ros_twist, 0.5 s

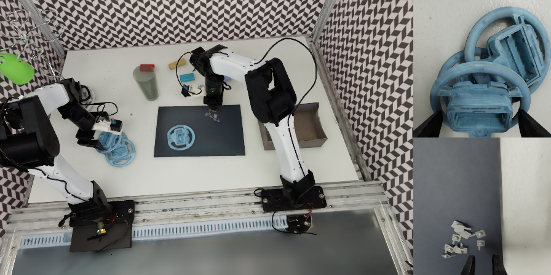R 369 -82 37, -1 -1 -100, 98 -18 -1, 16. L 260 319 42, -9 -22 -97, -98 20 4, 81. Camera -182 -31 836, 46 -1 -89, -7 -100 -2

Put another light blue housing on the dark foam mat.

right_twist: {linear: {x: -0.006, y: -0.004, z: -0.030}, angular: {x: 0.00, y: 0.00, z: 0.00}}
right_gripper: {position: 0.016}
left_twist: {linear: {x: -0.001, y: 0.000, z: 0.000}, angular: {x: 0.00, y: 0.00, z: 0.00}}
left_gripper: {position: 0.055}
